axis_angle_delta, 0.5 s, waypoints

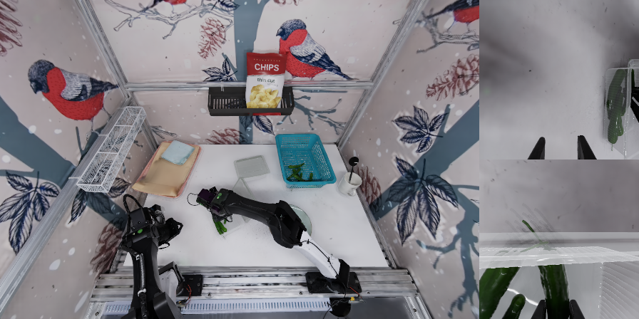R 293 128 17, 31 -1 -95, 41 -90 15, 16. L 196 316 89, 50 -29 -82, 35 -80 49, 26. Camera -107 60 898, 64 -1 -77, -2 -100 0

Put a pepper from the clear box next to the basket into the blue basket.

right position: -0.4 -0.3 6.8; rotation: 0.84 -0.53 -0.08 2.2; gripper: 1.4
left position: 0.0 0.0 0.0; rotation: 0.03 -0.98 -0.20 0.1
